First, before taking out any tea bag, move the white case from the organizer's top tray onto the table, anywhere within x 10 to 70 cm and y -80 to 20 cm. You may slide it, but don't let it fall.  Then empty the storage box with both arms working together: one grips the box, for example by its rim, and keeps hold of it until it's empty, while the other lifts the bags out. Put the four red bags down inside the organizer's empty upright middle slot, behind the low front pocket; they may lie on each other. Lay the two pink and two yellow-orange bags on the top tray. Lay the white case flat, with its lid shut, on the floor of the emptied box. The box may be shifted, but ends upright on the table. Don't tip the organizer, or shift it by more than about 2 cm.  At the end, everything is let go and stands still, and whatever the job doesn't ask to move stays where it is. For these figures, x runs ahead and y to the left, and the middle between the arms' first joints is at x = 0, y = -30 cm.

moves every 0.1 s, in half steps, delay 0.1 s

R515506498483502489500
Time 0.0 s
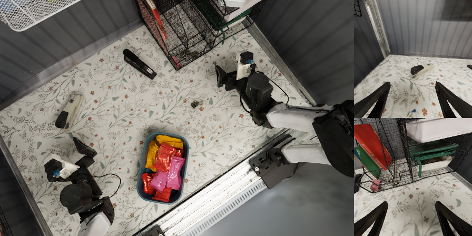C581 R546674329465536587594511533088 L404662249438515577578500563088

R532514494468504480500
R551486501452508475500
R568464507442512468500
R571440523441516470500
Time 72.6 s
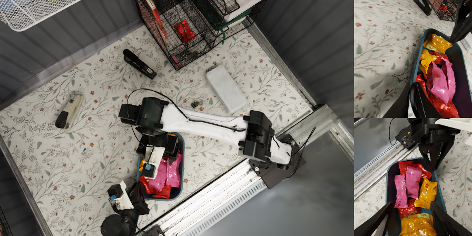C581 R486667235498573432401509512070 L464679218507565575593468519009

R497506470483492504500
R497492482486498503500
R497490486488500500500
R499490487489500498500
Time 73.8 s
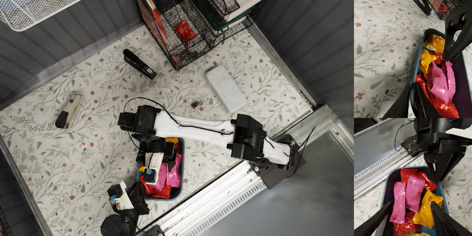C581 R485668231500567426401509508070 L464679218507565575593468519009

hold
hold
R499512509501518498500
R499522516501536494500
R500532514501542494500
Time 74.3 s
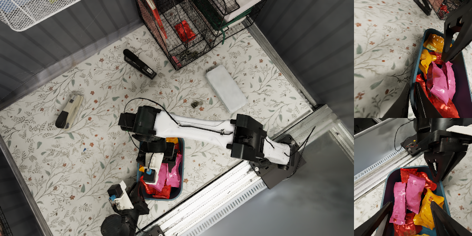C581 R488673230501566425402515512070 L464679218507565575593468519009

R484520511502540504500
R468508499504528512500
R466508486503518514500
R469510474500510514500
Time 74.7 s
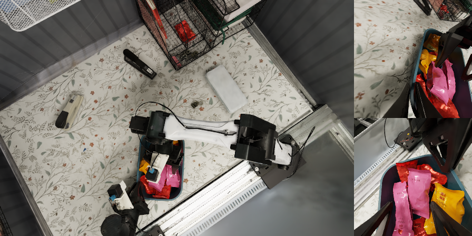C581 R488679229493567427405518526070 L464679218507565575593468519009

R476510464501504513500
R479508461501502513500
R480506464501502513500
R483510471501504510500
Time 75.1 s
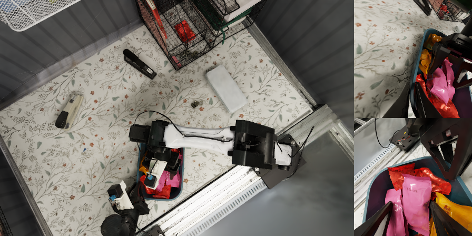C581 R487683223493567427405517525070 L464679218507565575593468519009

R483512475501504510500
R490518470500502507500
R497526463501498506500
R496524465501498506500
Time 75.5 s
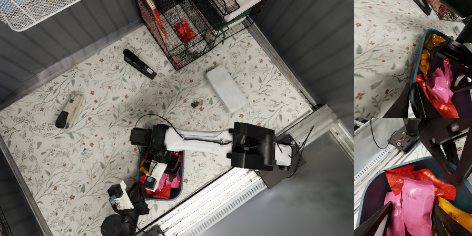C581 R487684222491566426406519528070 L464679218507565575593469519009

R496522469503496507500
R496520472505494508500
R496520472505494508500
R496520472505494508495
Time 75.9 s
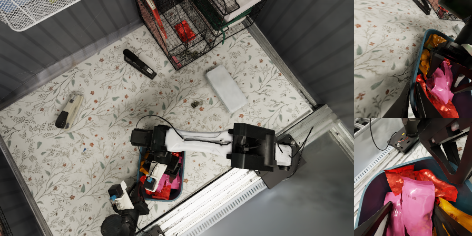C581 R487685221491566425406519528070 L464679218507565575593469518009

R496520472505494508495
R495520473505494508494
R494518475505494510494
R493518477505494510494
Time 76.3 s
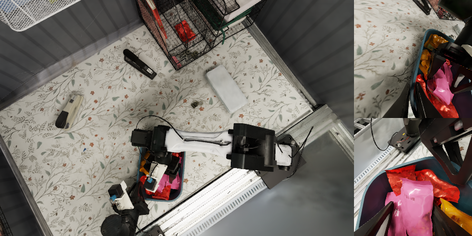C581 R487685221492566425406521528063 L464679218507565575594470518009

R492518476505494510494
R490518478505494510494
R489518476507494511494
R489520479507494511494
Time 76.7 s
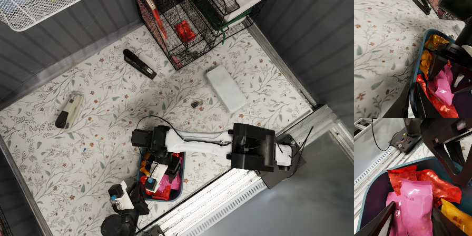C581 R487685220492565425406521528058 L464679218507565575594470518009

R490520478507494511494
R489520479507494511494
R489520479507496511494
R489520479507496511507
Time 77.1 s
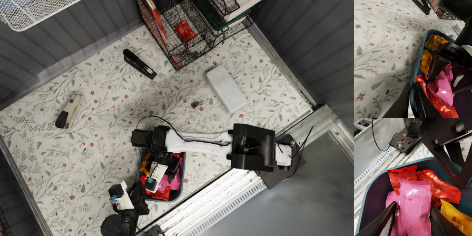C581 R487685220492565425406520528054 L464679218507566575594470517009

R491520480507496511500
R492520479508494510500 L499500502499496494500
R504492482506494501500 L499500502499496494500
R520466484506494494500
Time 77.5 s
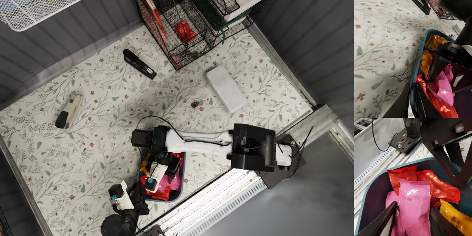C581 R487685220492565425406520528054 L464679218507566575594470517009

R516432486505494496500
R509400489504494500500
R499386494503496507507
R487382506504500517500
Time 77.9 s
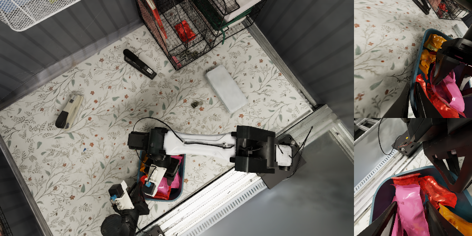C581 R487676218495566425406522525051 L465679218508566575593468518009

R491414511505502515500
R498446511503502511507
R503470511503502507500
R501476510503502507500
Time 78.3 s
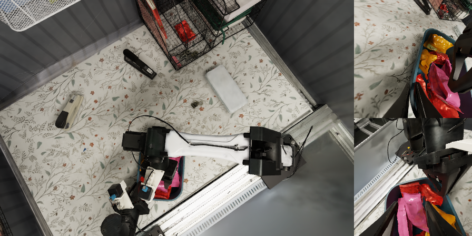C581 R486668218493566426405518525048 L464679218508566575593468519009

R498476511502502508507
R495476511504502509500
R495478508504502509500
R497482505503500507507
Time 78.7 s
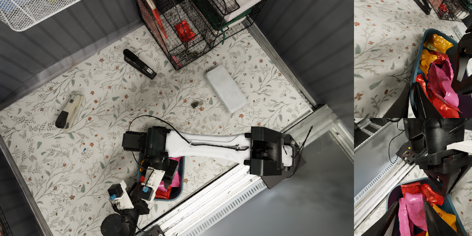C581 R486667218492566426405517525045 L464679218508566575593468519009

R497492505
R497502505
R497504505502500501507
R498504503
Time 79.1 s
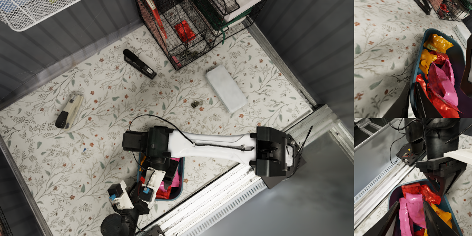C581 R486665219491567426404515525042 L464679218508566575593468519009

R498504503
R497504501500500500507
hold
hold
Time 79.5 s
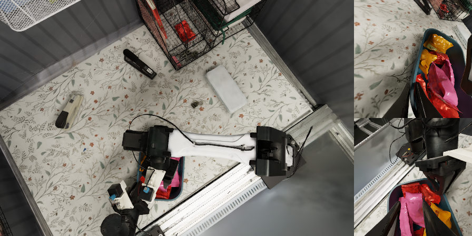C581 R486665219491567426404515525038 L464679218508566575593468519009

R497502501500500500507
R500504500
hold
R500504500501500498507
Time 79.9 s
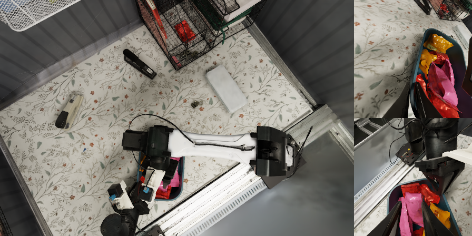C581 R486665219491567426404514525035 L464679218508566575593468519009

R500504500
R500504500
R501504498499500497507
R501504498
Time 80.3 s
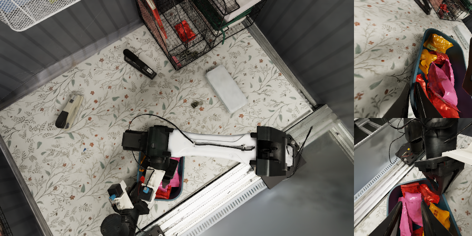C581 R486665219491567427404514525032 L464679218508566575593468519009

R501504498
R501504498499500497507
R503504499
R503506499
